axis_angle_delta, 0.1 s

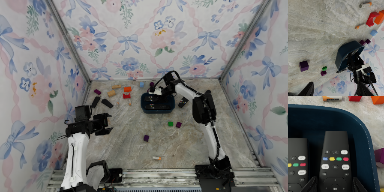R 488 -17 50, 11 65 -75, 99 -5 11, 44. L 242 264 179, 51 -44 -74, 84 9 53, 62. Camera -118 68 882, 61 0 -80, -3 -100 -2

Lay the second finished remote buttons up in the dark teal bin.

right position: 0.0 -0.2 -1.2; rotation: -0.96 0.15 0.25 0.5; gripper: 0.0
left position: 0.0 0.0 0.0; rotation: -0.16 0.98 -0.07 0.1; gripper: 6.3
